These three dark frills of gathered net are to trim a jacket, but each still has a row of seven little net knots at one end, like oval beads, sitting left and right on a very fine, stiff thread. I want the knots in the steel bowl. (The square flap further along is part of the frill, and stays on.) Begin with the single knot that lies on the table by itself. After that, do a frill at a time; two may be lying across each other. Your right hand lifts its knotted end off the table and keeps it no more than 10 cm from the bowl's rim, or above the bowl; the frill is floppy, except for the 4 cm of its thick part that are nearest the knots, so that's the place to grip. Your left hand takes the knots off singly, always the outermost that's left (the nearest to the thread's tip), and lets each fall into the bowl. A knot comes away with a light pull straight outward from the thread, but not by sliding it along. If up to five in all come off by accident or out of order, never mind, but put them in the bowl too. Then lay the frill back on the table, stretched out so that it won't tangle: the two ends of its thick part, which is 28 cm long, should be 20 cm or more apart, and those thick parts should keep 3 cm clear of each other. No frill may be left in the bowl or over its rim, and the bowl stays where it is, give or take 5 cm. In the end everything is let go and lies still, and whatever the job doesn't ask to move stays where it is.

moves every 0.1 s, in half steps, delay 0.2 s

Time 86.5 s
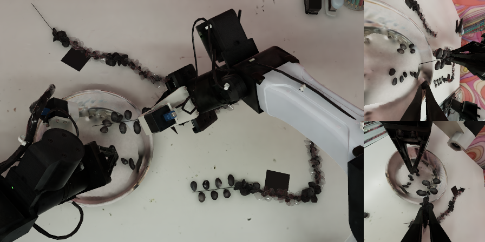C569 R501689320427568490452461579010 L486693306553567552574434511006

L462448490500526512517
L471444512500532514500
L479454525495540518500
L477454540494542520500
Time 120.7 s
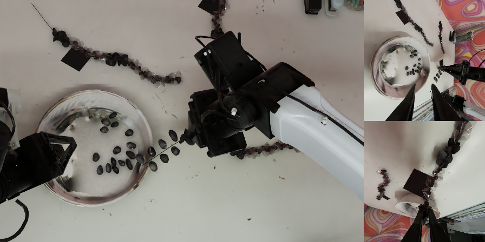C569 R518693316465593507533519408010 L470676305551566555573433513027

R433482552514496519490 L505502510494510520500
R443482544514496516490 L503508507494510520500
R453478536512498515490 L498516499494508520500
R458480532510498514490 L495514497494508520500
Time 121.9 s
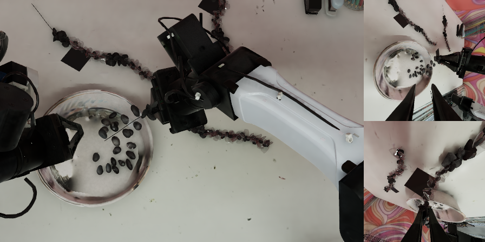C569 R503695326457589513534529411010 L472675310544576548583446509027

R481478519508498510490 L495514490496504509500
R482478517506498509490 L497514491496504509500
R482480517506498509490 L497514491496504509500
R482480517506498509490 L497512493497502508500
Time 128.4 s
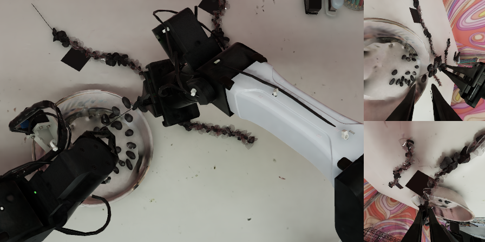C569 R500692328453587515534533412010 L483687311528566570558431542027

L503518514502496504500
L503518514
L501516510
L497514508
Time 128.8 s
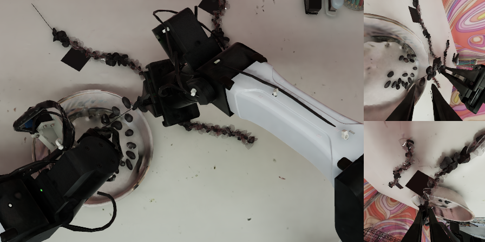C569 R500692328453587515534533412010 L484689313528565571557430542027

L495512504501498506500
L495510504501498506500
L493512503500498507500
L493512503500498507500
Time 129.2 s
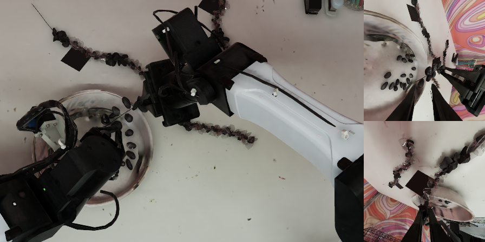C569 R500692328453587515534533412010 L485689313528564571556429542027

L492512502500498507500
L493506503
L494502501
hold
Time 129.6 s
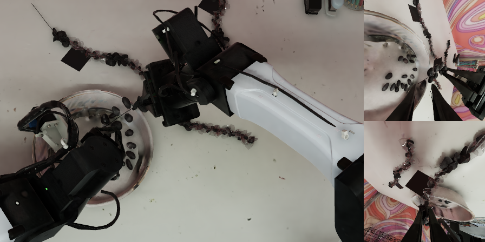C569 R500692328453587515534533412010 L484690313526565571558430543027

hold
hold
hold
L500500500500500500472
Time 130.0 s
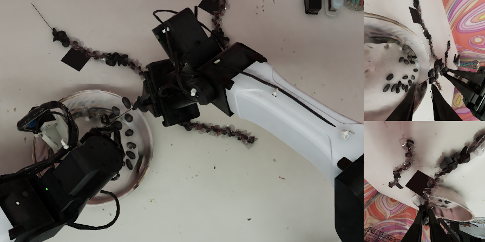C569 R500692328453587515534533412010 L484690313526565572558430542027

L500500500500500500472
L500500500498500499490
L500500500500500500493
L500500500500500500493
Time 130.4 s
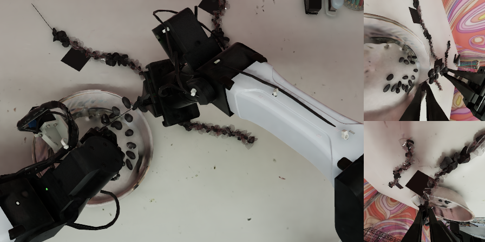C569 R500692328453587515534533412010 L484690313526565572558431542007

L500500500500500500493
L509506489
L517512478
L524516470
L528520463
L522514469
L513506475498494496493
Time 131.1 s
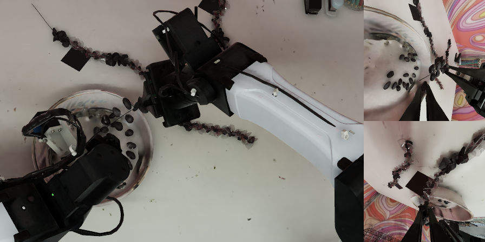C569 R500692328454588514534532412010 L487692310526565571560432541007

L490478472497508501521
L471456464496522507521
L469450466496526507516
L464452486494532510500
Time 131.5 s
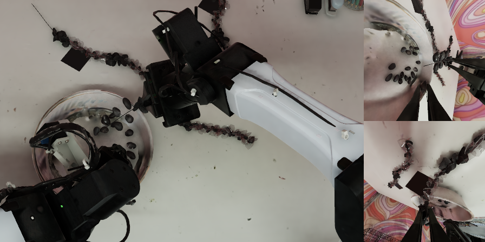C569 R500692328454587514534533412010 L487690306527566571562432540026

L457468508490536520500
L454462520489540521500
L482462536489552517500
L505476541490560515500
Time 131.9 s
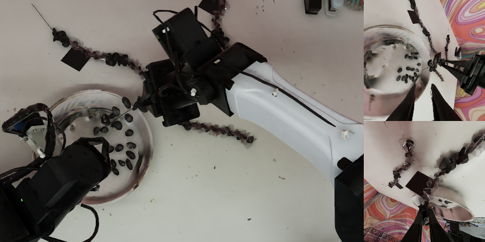C569 R500692328453587515534533412010 L477683309529569566569437535026

L520494527492554512500
L535514513492552509500
L542512505494546506500
L539508513498540503500
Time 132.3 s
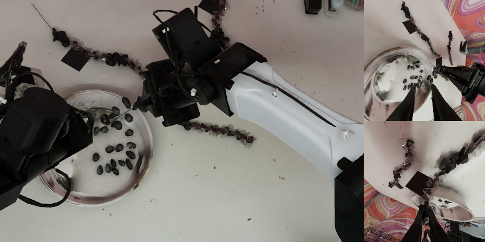C569 R500692328453587515534533412010 L475683316535575556580445524026

L535500515500534500500
L530490512502526497500
L531484515504518493500
L530484517505512492500
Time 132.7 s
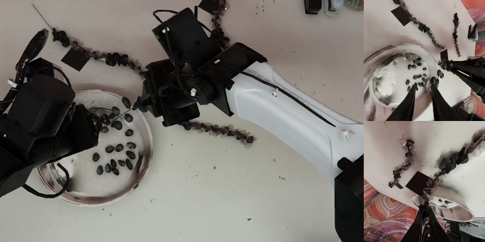C569 R500692328453587515534533412010 L477688318538580547586450515026

L529486518506508490500
L526488519506506490500
L528488520506504490500
L526486519506504490500
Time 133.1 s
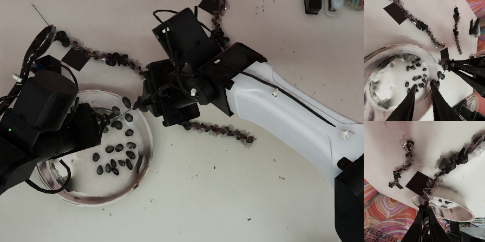C569 R501692329454588516534533412010 L479689319539580546586451512026

R496498495 L524484515505504489500
R494498494 L521482511505504489500
R493498493 L521480511506504490500
R493498493 L521480511505506489500
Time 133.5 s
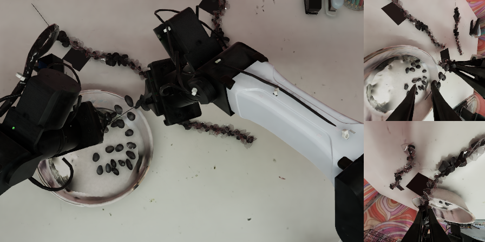C569 R501693329455588516533533412010 L479690320539580546586451512026

R493498493 L521480511505506489500
R494498494 L521480511506504490500
R494498494 L521478509505504492500
R494498494 L521478509505504492500
R493498493 L518478509505504492500
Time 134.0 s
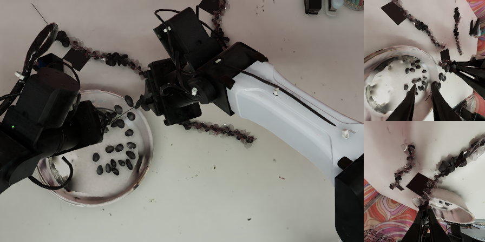C569 R501693329455588516533533412010 L479691320540580546586450512026

R493498493 L516480508505504492500
R493498493 L515480507507502493500
R493498493 L515480507507502493500
R493498493 L515480507506502494500
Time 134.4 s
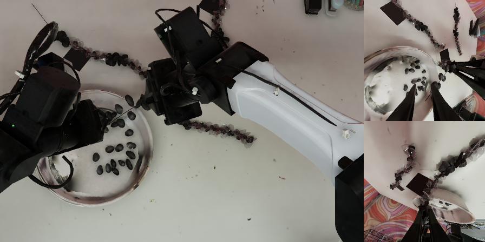C569 R501693329455588516533533412010 L479691320540579545586450512026

R494498494 L515482507506502494500
R494498494 L515482507506502494500
R493498493 L513484506506502494500
R493498493 L513484506506502494500
R493498493 L513484506506502494500
R493498493 L513484506506502494500
R493498493 L513484506506502494500
R493498493 L513484506506502494500
R493498493 L513484506506502494500
R494498494 L513484506506502494500
R493498493 L513484506506502494500
R493498493 L513484506506502494500
R493498493 L504476498506502494500
R493498493 L498470489506502494500
R493498493 L494466484506502494500
R494498494 L494470484503502495500
R508502510504504498490 L474502474493498507500
R525504528507512493490 L459540464483494520500
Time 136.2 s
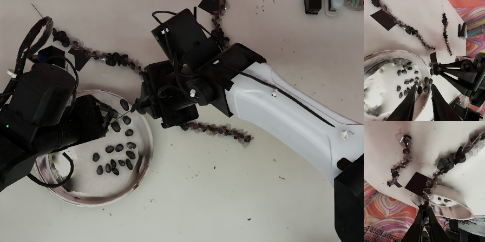C569 R497692325450586510537531412010 L484679322551569552579439503027

R528506530508512491490 L450554459478492524500
R526504526508510491490 L448552455477490525500
R519504519507508493490 L445552455477490525500
R511502509503504495490 L445554455475490527500
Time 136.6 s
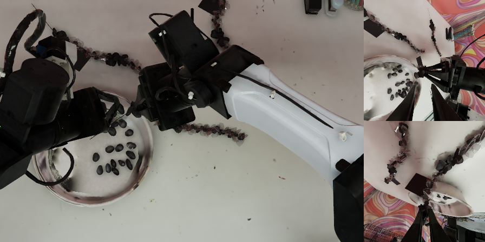C569 R498692326451586512535532412010 L485675322554566552577437500027

R505500503 L445560460475488527500
L446566463475488527500
L446570465475488527500
L446570465475488527500
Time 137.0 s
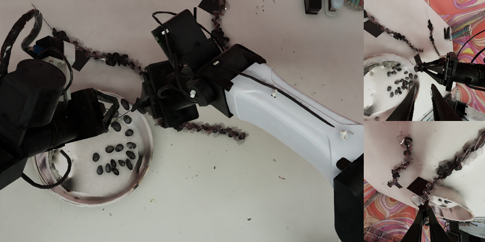C569 R500693328453587514534533412010 L485673320555566552577437499027

L446570465475488527500
L445570467475488527500
L450568468477488525500
L455564471478490524500
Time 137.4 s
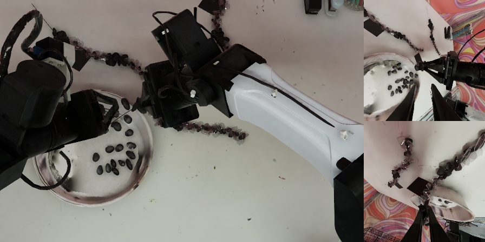C569 R500693328453587514534533412010 L485674320553567552578438500027

L462556473480492520500
L474540478484496514500
L482526484489498510500
L491516487492500505500
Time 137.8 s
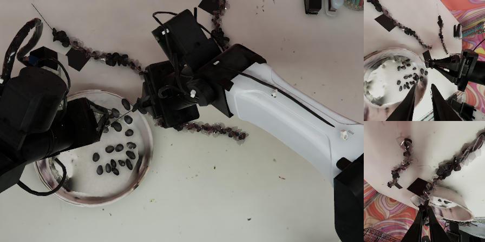C569 R500693328453587514534532412010 L480680317546574549583444507027

R499496502 L497506493
R498496503
R499496502
R498496503
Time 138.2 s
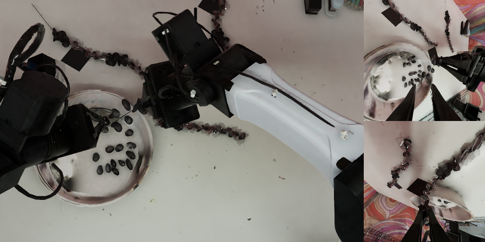C569 R500693328453587514534532412010 L479682316544577547584447509027

R498496503
R498496503 L509510508
R499500502 L513518513498498499500
L517526518
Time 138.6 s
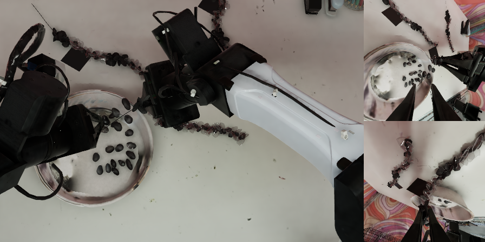C569 R500692328453587514534533412010 L479682316544577547584447509027

L516526520
L513520520
L513512520
L515512521
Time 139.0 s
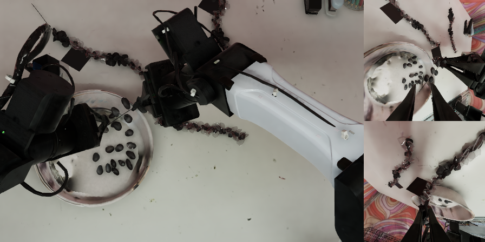C569 R500692328453587514534533412010 L480686317543578545584447511027

L513514520
L513514520
L513510518
L510506514
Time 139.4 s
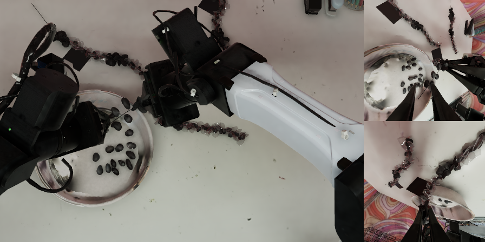C569 R500692328453587514534533412010 L481688319543578546584447511027

L508504510
L506502509
L506502509
L506504509
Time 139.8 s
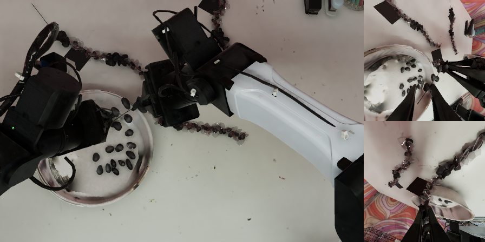C569 R500692328453587514534533412010 L481688320543578546584447511027

L506504506
L504500505
L502498504
hold
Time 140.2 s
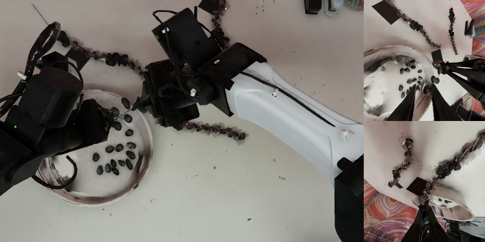C569 R500692328453587514534533412010 L482689320543577546584447511027

hold
hold
hold
L500498500500500500473
L500498500500500500473
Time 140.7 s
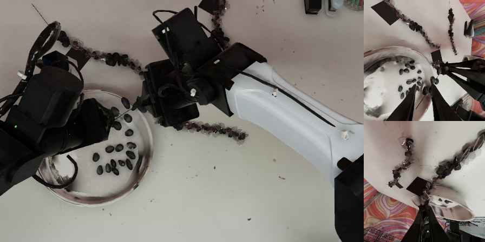C569 R500692328453587514534533412010 L482689321543577547584446510027

L500498500500500500490
L497502498499500502495
L497502498499500502495
L497502498499500502495
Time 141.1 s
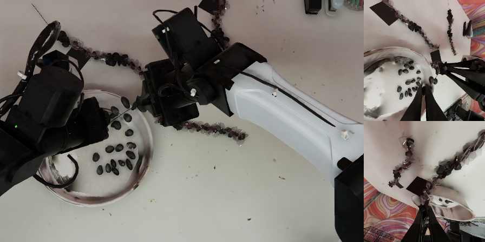C569 R500692328453587515534533412010 L483688321544577547583446510005

L487496509
L480492520
L473486528
R502502497 L469484533
R502502497 L479484522
R502502497 L490482512501508498495
R502502497 L493468481503494492523
